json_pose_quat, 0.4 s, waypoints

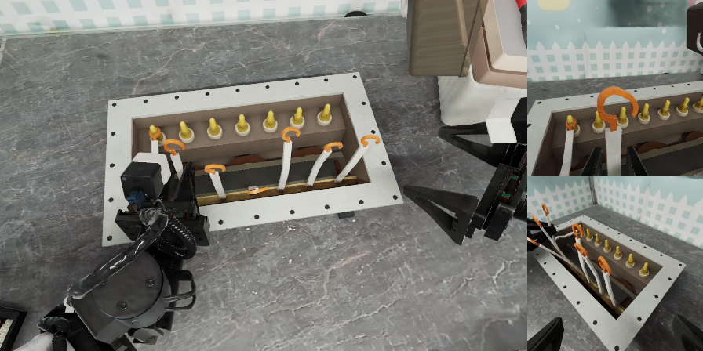R 268 -196 208, 62 70 -35, 74 -67 -1, 93. L 308 114 153, 98 -16 -13, -16 -99 2, 21. Camera 102 23 565, 42 -5 -91, -9 -100 1
{"right": {"position": [0.268, -0.196, 0.208], "rotation": [0.237, -0.751, -0.332, -0.519], "gripper": 0.093}, "left": {"position": [0.308, 0.114, 0.153], "rotation": [0.059, 0.749, -0.054, 0.658], "gripper": 0.021}}

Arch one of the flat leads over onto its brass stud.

{"right": {"rotation": [0.234, -0.750, -0.333, -0.522]}, "left": {"position": [0.307, 0.115, 0.152], "rotation": [0.057, 0.750, -0.054, 0.656], "gripper": 0.000}}
